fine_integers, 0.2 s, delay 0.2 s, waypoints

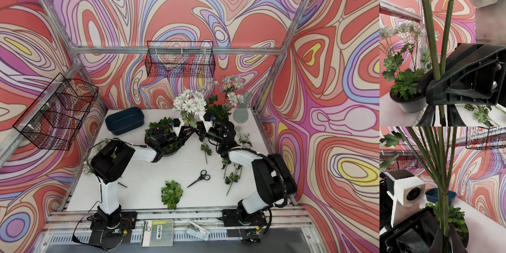R 369 -63 257, 50 86 4, 86 -50 -1, 4. L 371 -72 219, 37 -92 14, -93 -38 1, 17. Camera -145 -34 857, 64 -2 -77, -2 -100 1
36933,-6349,25698,-15542,-8799,-16037,414,37073,-7158,21872,13653,-9046,15624,1661

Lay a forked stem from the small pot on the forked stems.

36893,-6293,25681,-15520,-8839,-16004,280,37128,-7147,21939,13625,-9082,15582,1110
